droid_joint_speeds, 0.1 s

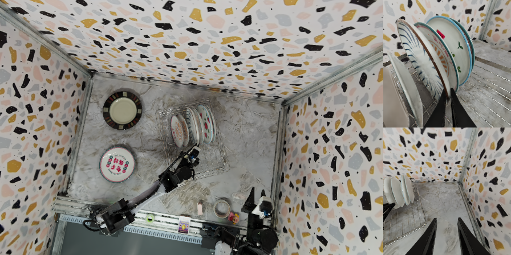R joints -23 46 50 -28 -16 -9, 282 -378 297, 92 -10 -38, -10 -99 4, 36. L joints -52 126 79 24 -27 -6, 433 -105 123, 88 -35 -32, -39 -92 -8, 8. Camera 399 -89 1119, 12 2 -99, 16 -99 0

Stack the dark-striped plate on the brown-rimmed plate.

[0.00, 0.00, 0.00, 0.00, 0.00, 0.00, 0.61, -0.03, -0.11, 0.66, -0.53, -0.11, 0.15, 1.00]
